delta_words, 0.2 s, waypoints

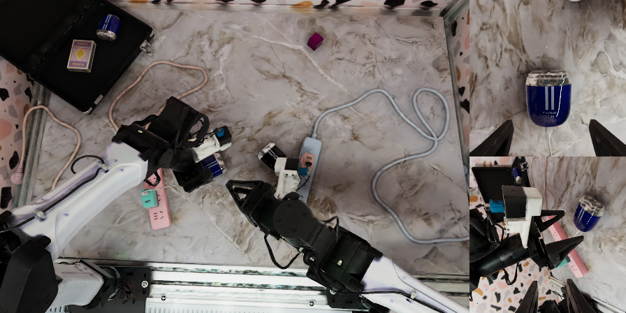R -3 605 75, -71 47 52, 33 88 -35, 28. L -86 708 144, 35 94 2, 45 -15 -88, 77. Camera 769, -1 97 23, 100 1 0

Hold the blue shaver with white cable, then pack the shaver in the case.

R right 0 tipaway 0 open 1 L right 11 down 29 away 4 tipaway 1 tipright 1 open 1
